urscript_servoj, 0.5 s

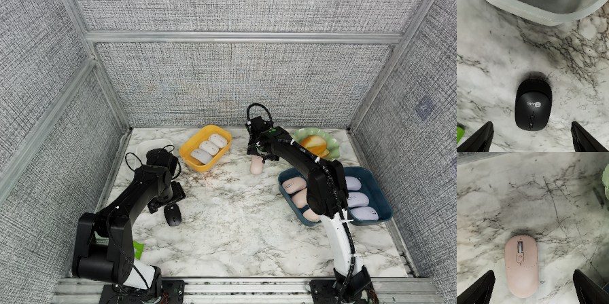R joints 29 135 121 -52 21 39, 513 -90 96, 51 -14 -85, -26 -97 0, 83. L joints -8 85 57 -53 -7 -37, 278 286 86, 17 9 -98, 49 -87 0, 80. Camera -130 69 881, 63 -1 -77, 0 -100 1
servoj([0.5102, 2.3566, 2.1169, -0.9077, 0.3744, 0.6790]) # right
rq_move(27) # right
servoj([-0.1363, 1.4839, 1.0002, -0.9244, -0.1148, -0.6417]) # left
rq_move(34) # left

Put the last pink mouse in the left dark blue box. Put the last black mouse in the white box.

servoj([0.5201, 2.4546, 2.1970, -0.9227, 0.3253, 0.6306]) # right
rq_move(26) # right
servoj([-0.1633, 1.4688, 0.9194, -0.8856, -0.0942, -0.5769]) # left
